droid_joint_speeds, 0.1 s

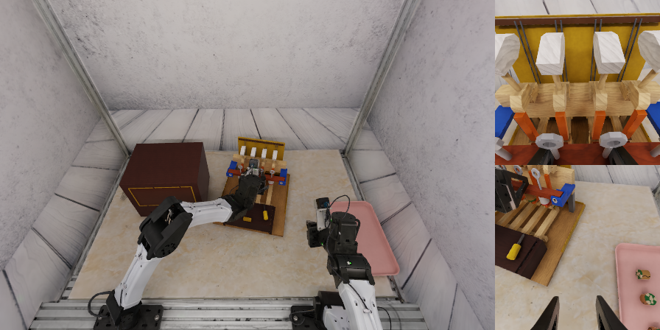R joints -3 34 31 -33 -10 -7, 245 -288 175, 79 12 -60, 15 -99 -1, 36. L joints -48 132 92 22 -34 -11, 486 -99 142, 94 -21 -26, -22 -98 0, 48. Camera -129 -73 881, 67 1 -74, 0 -100 -1

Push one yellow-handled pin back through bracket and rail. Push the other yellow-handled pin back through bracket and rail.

[0.00, 0.00, 0.00, 0.00, 0.00, 0.00, 0.61, 0.00, 0.00, -0.01, -0.01, 0.01, 0.02, 0.31]
